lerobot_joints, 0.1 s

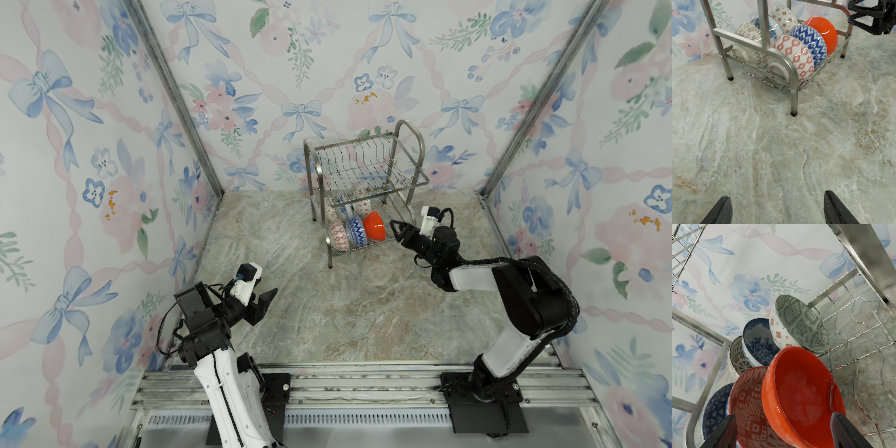R joints 18 100 40 51 -14 43, 438 -121 165, 83 52 -17, 27 -66 -70, 57. L joints 33 31 32 -48 57 42, 203 265 207, 76 -51 -40, -56 -83 0, 55. Camera -125 87 877, 63 -1 -78, -1 -100 1
{"right_j1.pos": 17.9, "right_j2.pos": 100.0, "right_j3.pos": 39.7, "right_j4.pos": 51.1, "right_j5.pos": -14.4, "right_j6.pos": 42.9, "right_grip.pos": 62, "left_j1.pos": 33.5, "left_j2.pos": 30.7, "left_j3.pos": 31.8, "left_j4.pos": -48.3, "left_j5.pos": 57.0, "left_j6.pos": 42.5, "left_grip.pos": 60}

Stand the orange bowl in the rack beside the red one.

{"right_j1.pos": 22.2, "right_j2.pos": 89.2, "right_j3.pos": 29.1, "right_j4.pos": 56.0, "right_j5.pos": -4.6, "right_j6.pos": 45.1, "right_grip.pos": 61, "left_j1.pos": 33.5, "left_j2.pos": 30.7, "left_j3.pos": 31.8, "left_j4.pos": -48.3, "left_j5.pos": 57.0, "left_j6.pos": 42.5, "left_grip.pos": 60}
